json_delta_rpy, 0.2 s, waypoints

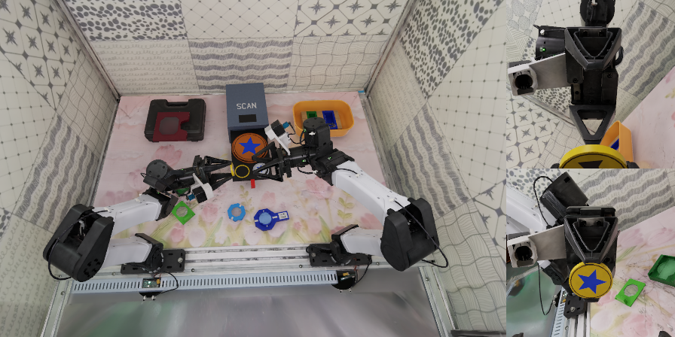R 203 -39 271, -11 98 -14, 87 2 -49, 76. L 196 45 258, 10 -99 14, -49 -17 -86, 40. Camera -187 -10 941, 49 -2 -87, -4 -100 0

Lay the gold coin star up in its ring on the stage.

{"right": {"position": {"x": 0.3, "y": -0.2, "z": 0.0}, "rotation": {"roll": 0.0, "pitch": 0.1, "yaw": -0.1}}, "left": {"position": {"x": 0.5, "y": 0.7, "z": 0.6}, "rotation": {"roll": -0.3, "pitch": 0.0, "yaw": 0.4}, "grip": 0.38}}
